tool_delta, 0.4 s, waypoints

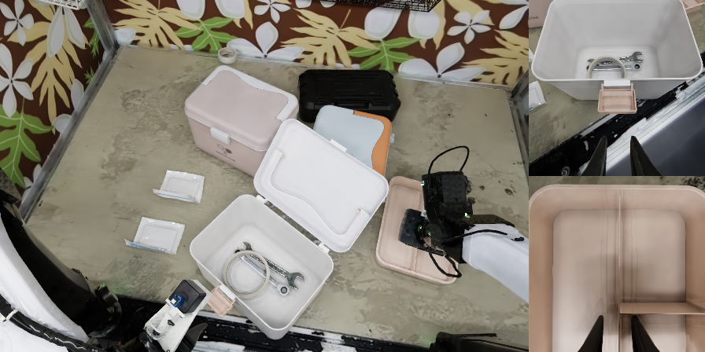R 320 730 318, 14 91 40, 94 0 -33, 30. L -105 611 116, 46 71 54, 76 0 -65, 23. Camera 755, 0 85 53, 100 0 0

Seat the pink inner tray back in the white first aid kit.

R494502502499498499501 L500500500500500500501
